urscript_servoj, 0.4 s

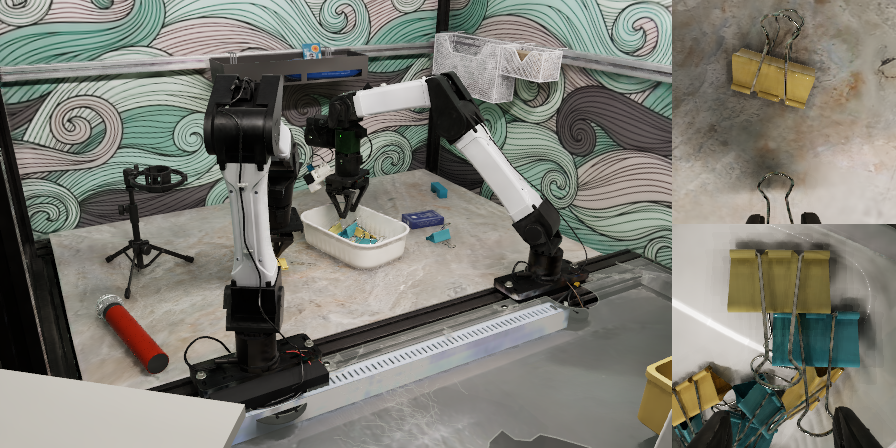R joints 30 135 120 -76 0 -2, 389 -73 77, -2 -1 -100, 54 -84 -1, 43. L joints -32 85 48 -36 -10 -23, 269 169 71, 33 -2 -94, -13 -99 -3, 19. Camera -756 567 603, 81 -43 -39, -47 -88 0
servoj([0.5274, 2.3522, 2.0942, -1.3301, -0.0082, -0.0339]) # right
rq_move(138) # right
servoj([-0.5569, 1.4869, 0.8465, -0.6353, -0.1687, -0.4053]) # left
rq_move(204) # left

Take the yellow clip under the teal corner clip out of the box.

servoj([0.5307, 2.3545, 1.9624, -1.1211, -0.0073, -0.0305]) # right
rq_move(136) # right
servoj([-0.5646, 1.5047, 0.6800, -0.3851, -0.1732, -0.4075]) # left
rq_move(255) # left
